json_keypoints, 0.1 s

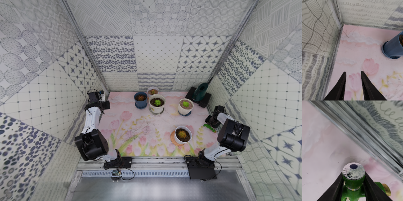R 291 -478 46, 17 -22 -96, -77 -64 1, 38. L 395 433 211, 64 8 -76, 13 -99 1, 36. Camera -98 55 887, 62 0 -78, 0 -100 0
{"right": {"points": [271.1, -451.2, 161.4, 313.5, -459.3, 45.8, 269.0, -496.4, 46.6]}, "left": {"points": [317.4, 422.8, 302.3, 398.2, 404.9, 211.0, 390.8, 460.1, 210.6]}}

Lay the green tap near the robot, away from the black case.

{"right": {"points": [272.4, -452.2, 174.0, 303.6, -474.4, 59.8, 288.2, -487.2, 59.9]}, "left": {"points": [317.6, 423.0, 302.3, 398.3, 405.2, 211.1, 390.9, 460.2, 210.6]}}
